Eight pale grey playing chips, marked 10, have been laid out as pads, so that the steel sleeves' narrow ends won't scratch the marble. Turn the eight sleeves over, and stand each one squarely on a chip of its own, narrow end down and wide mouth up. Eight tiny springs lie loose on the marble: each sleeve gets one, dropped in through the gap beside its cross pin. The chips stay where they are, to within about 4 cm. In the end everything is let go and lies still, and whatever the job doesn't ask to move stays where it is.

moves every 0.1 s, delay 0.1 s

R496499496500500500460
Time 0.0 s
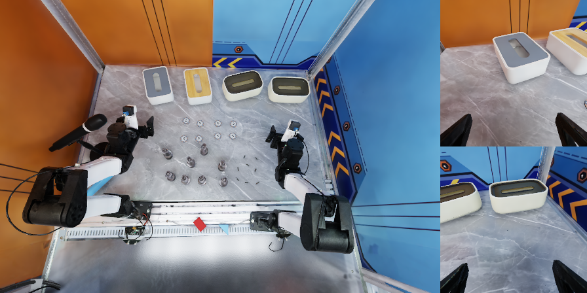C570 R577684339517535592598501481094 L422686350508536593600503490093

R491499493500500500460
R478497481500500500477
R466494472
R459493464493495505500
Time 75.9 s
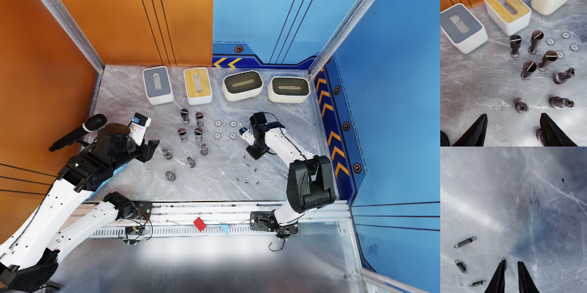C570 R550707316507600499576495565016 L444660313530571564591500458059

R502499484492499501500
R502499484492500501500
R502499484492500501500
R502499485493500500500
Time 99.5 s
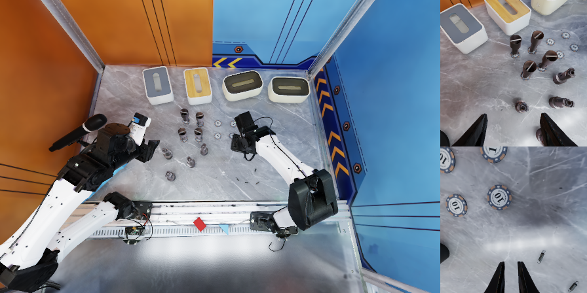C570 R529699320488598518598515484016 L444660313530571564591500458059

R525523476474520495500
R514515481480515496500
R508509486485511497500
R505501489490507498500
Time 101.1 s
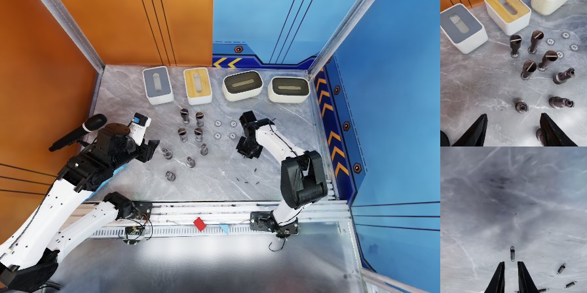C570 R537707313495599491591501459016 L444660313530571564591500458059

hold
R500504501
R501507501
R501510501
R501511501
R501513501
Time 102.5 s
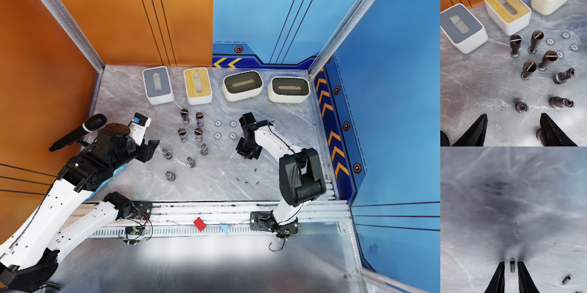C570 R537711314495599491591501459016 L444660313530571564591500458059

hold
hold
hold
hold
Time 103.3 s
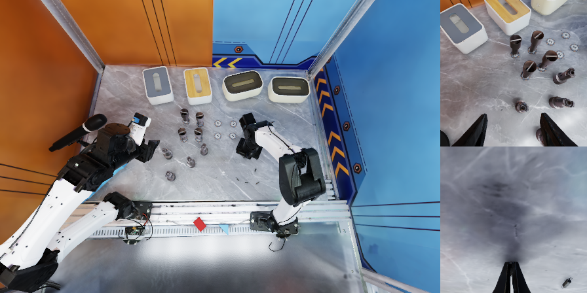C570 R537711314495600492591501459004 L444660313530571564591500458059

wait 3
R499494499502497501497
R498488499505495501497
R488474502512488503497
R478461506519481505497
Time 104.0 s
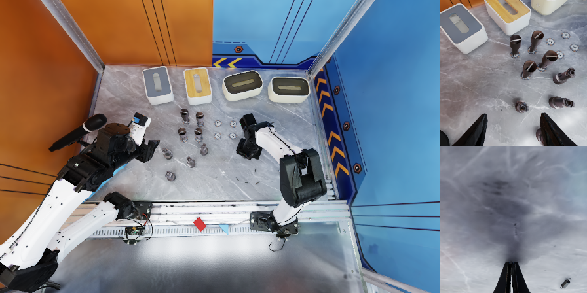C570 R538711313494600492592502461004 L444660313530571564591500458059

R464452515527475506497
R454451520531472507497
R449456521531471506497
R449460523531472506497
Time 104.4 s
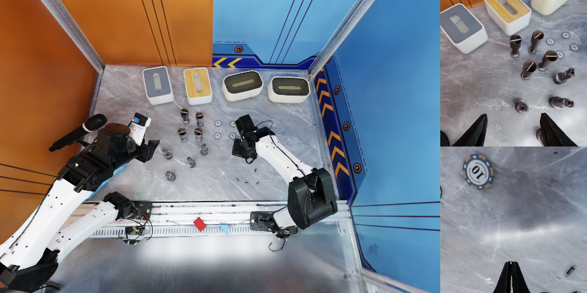C570 R528699314487598512598515486004 L444660313530571564591500458059

R447460525533473506497
R445457527535473507497
R442454528536473508497
R440451530537474509497
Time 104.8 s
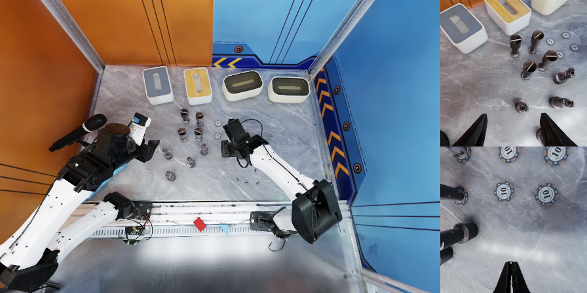C570 R513692317475592532596519519004 L444660313530571564591500458059

R438450530539474510497
R436449530540475511497
R433450530541475512497
R429451531542476513497
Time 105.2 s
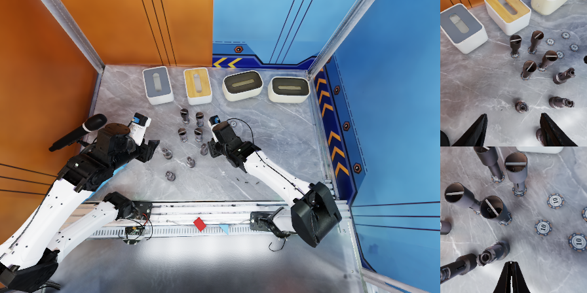C570 R497684322458577548586516549004 L444660313530571564591500458059

R428465530539479513497
R428478527536481512497
R439487522527487510497
R449488518519492510497
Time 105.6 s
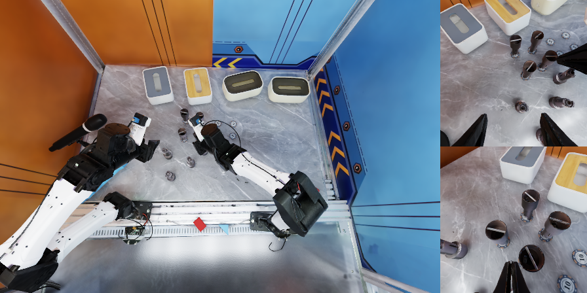C570 R478684328442558557572504569004 L444660313530571564591500458059

R463480515514496510497
R470473515512499510497
R477467513511500510497
R481468511510500509497
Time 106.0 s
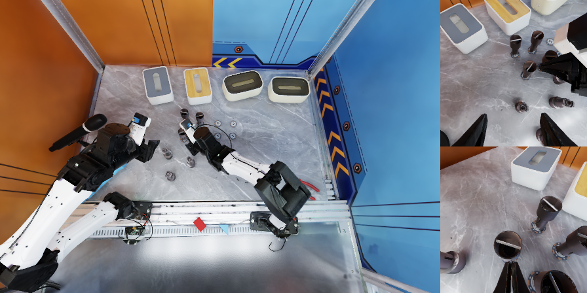C570 R471688330438554557568501573004 L444660313530571564591500458059

R484471508508499508497
R485474507507499507497
R486475507507499507497
R486475507507499507497
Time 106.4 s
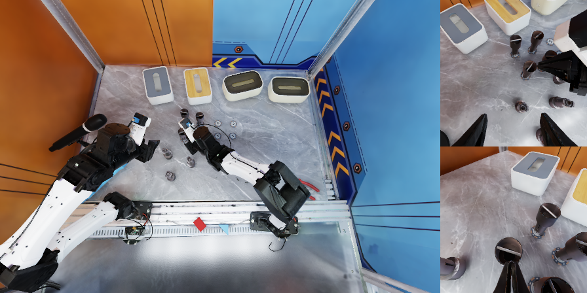C570 R470687331437551559569500573004 L444660313530571564591500458059

R487478506506499506497
R491485503504500504497
R496494501
hold
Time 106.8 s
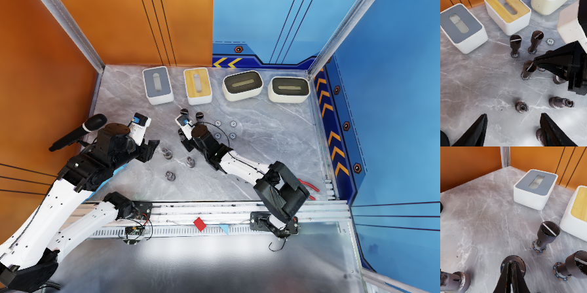C570 R466680333434544561568500573004 L444660313530571564591500458059

R501503500
R502503500
R501502500
R501502499
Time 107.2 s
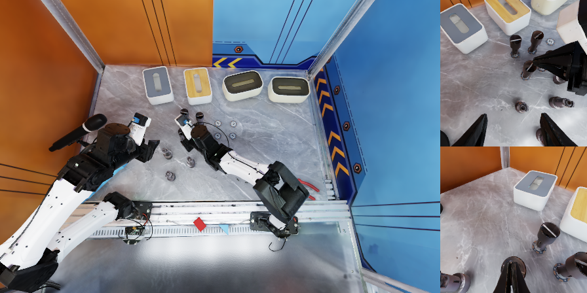C570 R466680333434544561568500573004 L444660313530571564591500458059

R501502499
R501502500
R501502499
R501502499
R501502499
R501506499
R501509499
R501512499
R501514499
R501513499
R501513498
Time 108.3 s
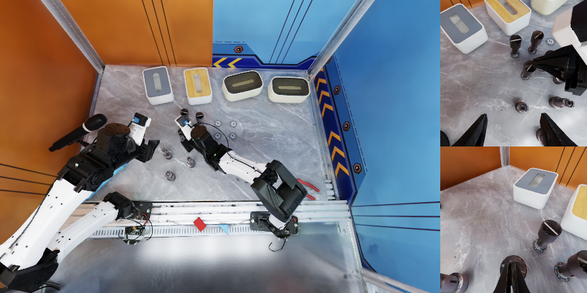C570 R466683333435544561568500573004 L444660313530571564591500458059

R501511498
R501508498
R501505498
R501504498
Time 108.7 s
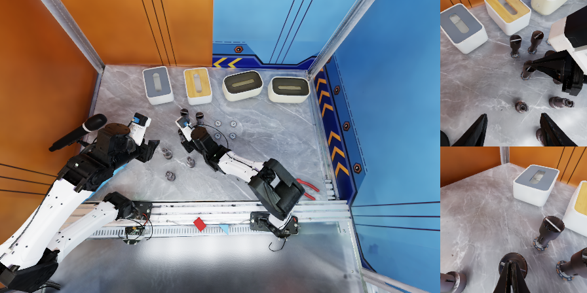C570 R466685333435544561568500573004 L444660313530571564591500458059

R501503498
R501504498
R502505498
R501504498
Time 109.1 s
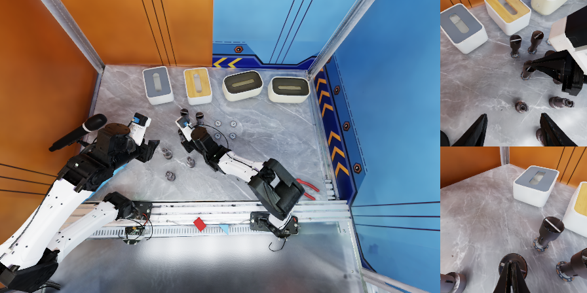C570 R466685333434544561568500573004 L444660313530571564591500458059

R501503498
hold
hold
hold
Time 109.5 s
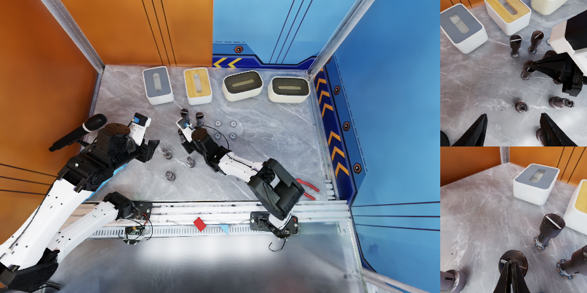C570 R466686332434544561568500573004 L444660313530571564591500458059

hold
R500500500500500500540 L500500500500500500493
R500499500500500500540 L500500500500500500493
R500499500500500500540 L500501500500500500495
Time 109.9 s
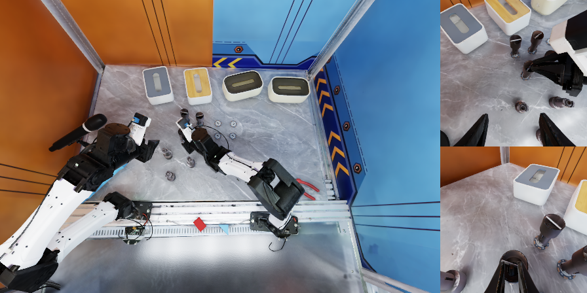C570 R466686332434544561568500573029 L444660313530571564591500458055

R500499500500500500518 L500501499
R501494500500500500511 L501502497
R502489499 L502504496
R513475492 L505509489
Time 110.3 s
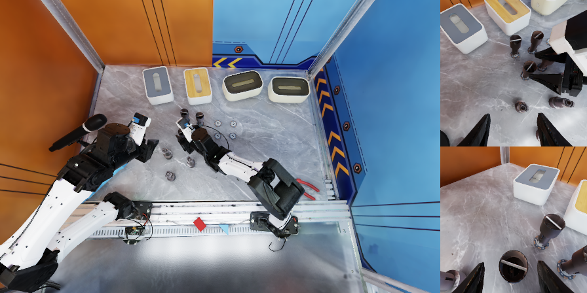C570 R466686332434544561568500573059 L444660313530571564591500458053

R524461486 L507515483
R537446477501501512500 L508519478494502502500
R543440473502501525500 L506519478490504505500
R551445470503501534500 L505521477486506508500
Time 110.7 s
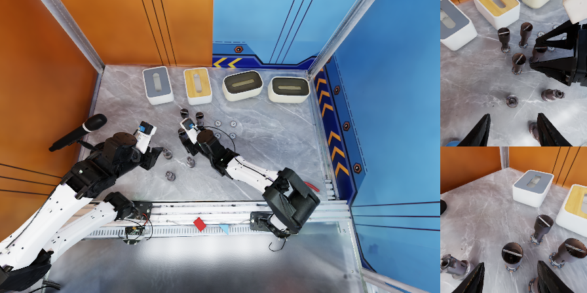C570 R473677327433541562569503572059 L448664307533572561588499453053

R550444469505499539500 L506523473484508509500
R547434467509496542500 L509524471483510511500
R546422465514493543500 L509521470483510511500
R547417463517490540500 L509521470484510512500
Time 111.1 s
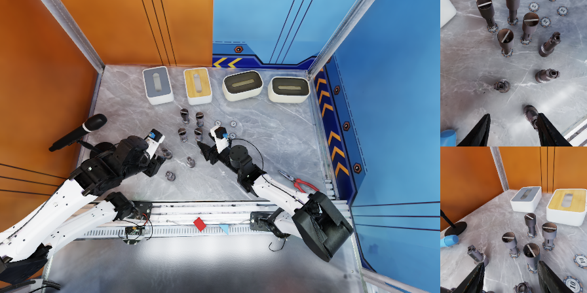C570 R492667318426519565568525569059 L451671299531583546584500445053

R549419460519488535500 L508522471485510512500
R546426458520486528500 L506523474489507510500
R543434456520485522500 L505523477492504508500
R532449461516485514500 L502522483495501504500
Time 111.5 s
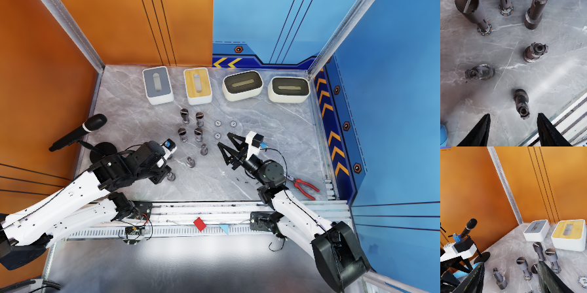C570 R510647309424482562554535577059 L455678292525592530576500435053

R524461465513486509500 L498525489496499504500
R512475473508488504500 L496520496498497503500
R506487480505490502500 L498513499
R501494486502493500500 L499507500
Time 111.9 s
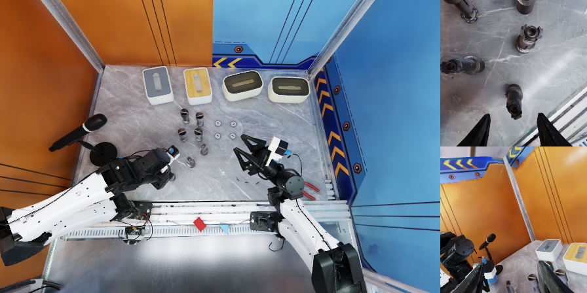C570 R519635302422465552543530585059 L456684288523594526576499434053

R500498492501495499500 L498506500
R500499495500497499500 L497505500
R501499497 L496505500
R501499498 L496505500
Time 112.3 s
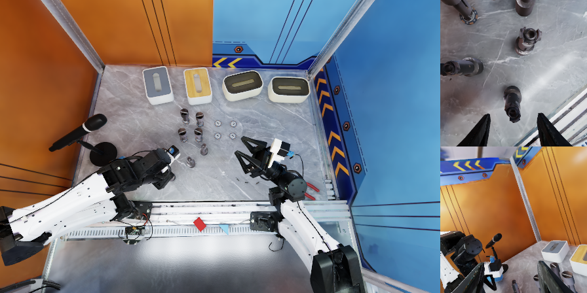C570 R519634300420464547538530587059 L457685288524593526576499435053

R501499498 L496505499
L496505499
L496503500
R500502501 L497502500
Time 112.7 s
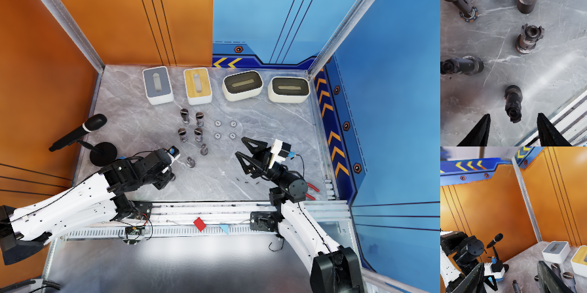C570 R520633299419464546538529588059 L456686288523594526576500435053

R500503502
R500502502
hold
hold
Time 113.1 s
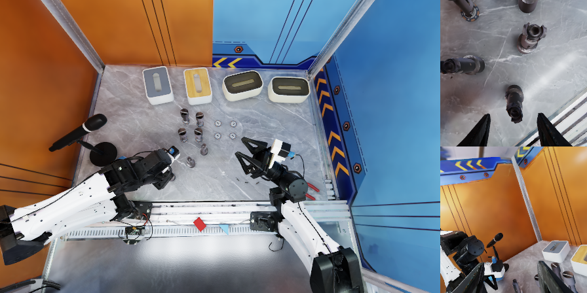C570 R520633299419464547538529588059 L456686288522594527577500436053

hold
hold
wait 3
L500511500
L501520500
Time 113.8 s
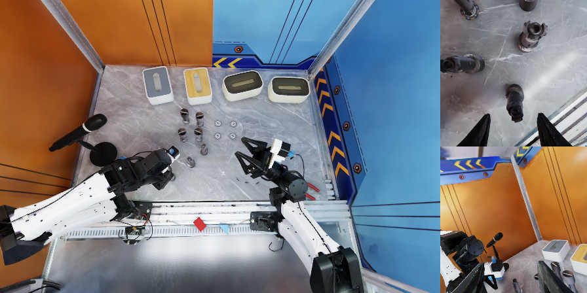C570 R520634299419465547538530588059 L455686288521594526577501436053

L502524501
L506514503
L509508506503500496500
L509507506503500495500
